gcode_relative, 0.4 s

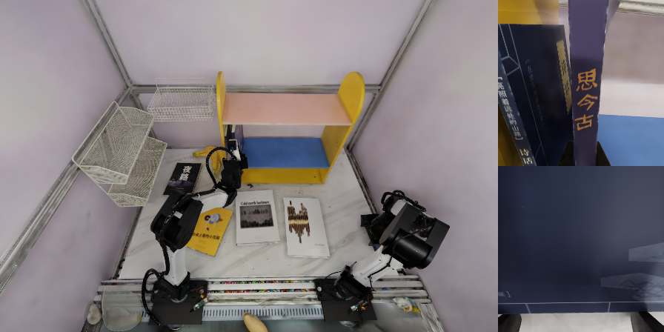R 204 -471 13, 0 4 -100, -100 -2 0, 79. L 505 97 243, 100 -2 4, -3 -100 8, 10. Camera -117 50 893, 63 -1 -78, -1 -100 0

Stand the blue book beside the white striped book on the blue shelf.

T1 G91 G1 X10.9 Y-38.7 Z15.2 A-9.1 B8.6 C25.6 S51.6
T2 G91 G1 X0.0 Y0.9 Z-1.4 A-0.1 B-0.3 C0.0 S21.8
